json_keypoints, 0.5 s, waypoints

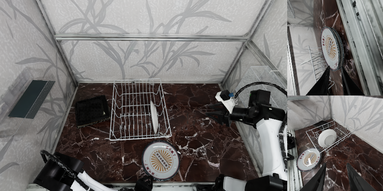R 283 -250 296, 49 72 -49, 82 -57 -1, 47. L 42 28 69, 68 -49 -54, -48 26 -84, 28. Camera -117 65 882, 64 -1 -77, 0 -100 1
{"right": {"points": [224.0, -336.7, 354.0, 255.7, -231.0, 296.0, 310.9, -269.6, 295.1]}, "left": {"points": [-39.7, 87.2, 134.3, 30.5, 34.0, 49.3, 53.4, 21.9, 89.3]}}

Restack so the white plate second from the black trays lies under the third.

{"right": {"points": [224.0, -336.7, 353.9, 255.7, -231.0, 296.0, 310.8, -269.4, 295.0]}, "left": {"points": [-28.5, 78.7, 117.0, 40.2, 22.9, 32.6, 63.6, 11.7, 72.4]}}
